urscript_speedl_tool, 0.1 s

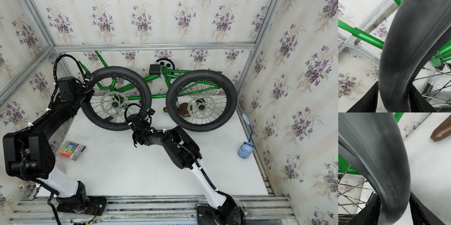R -177 759 636, -16 41 90, 73 66 -17, 56. L -436 559 677, -13 36 92, 85 53 -9, 56. Camera 840, 0 74 67, 100 0 0

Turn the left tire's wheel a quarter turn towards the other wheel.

speedl(in_tool([-0.001, -0.004, 0.002, 0.00, 0.00, 0.00]), a=5) # right
rq_move(214) # right
speedl(in_tool([0.007, -0.004, 0.000, 0.00, 0.00, 0.00]), a=5) # left
rq_move(212) # left
